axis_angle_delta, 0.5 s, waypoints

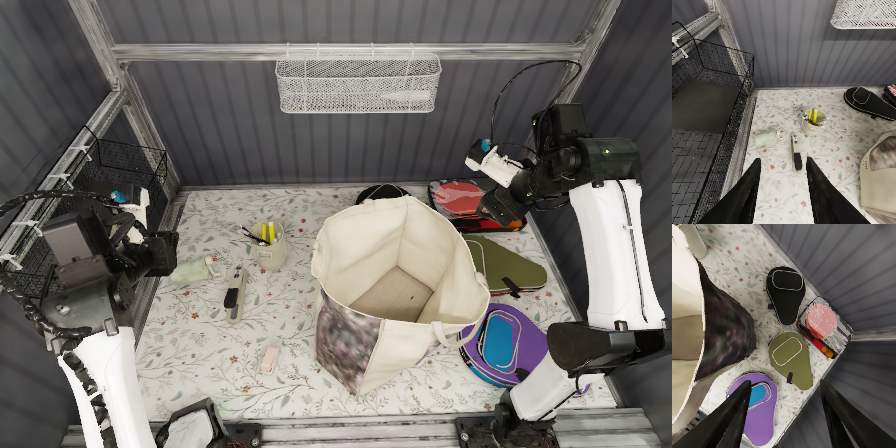R 350 -270 351, 51 17 -84, 66 -71 25, 71. L 264 357 359, 86 0 -52, 0 -100 0, 45. Camera -137 53 865, 64 -2 -77, -2 -100 0

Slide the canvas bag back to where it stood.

right position: 0.8 8.3 3.2; rotation: 0.51 -0.75 -0.42 18.0; gripper: 7.0
left rotation: -0.66 -0.73 -0.17 0.1; gripper: 4.5
